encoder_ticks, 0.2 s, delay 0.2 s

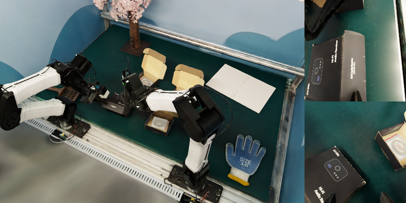R joints 68 93 54 -3 14 8, 204 86 107, 50 57 -65, 79 -61 7, 55. L joints -7 40 25 -54 39 76, 128 184 85, 20 -65 -73, -97 -6 -22, 0. Camera -366 -309 899, 57 29 -77, 45 -89 0
2817,3110,2660,2019,2211,2135,55,1966,2498,2334,1438,2496,2911,0

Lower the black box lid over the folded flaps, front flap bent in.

2812,3109,2662,2018,2197,2131,55,1969,2507,2318,1425,2490,2907,0
